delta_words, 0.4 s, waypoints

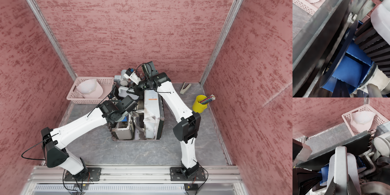R -105 574 502, -82 56 12, 30 24 92, 15. L -146 659 421, -9 77 64, 85 -27 45, 0. Camera 885, 0 79 62, 100 0 0

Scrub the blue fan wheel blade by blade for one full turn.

R left 15 down 3 away 1 tipnear 1 tipright 1 close 15 L left 2 down 6 away 9 ccw 2
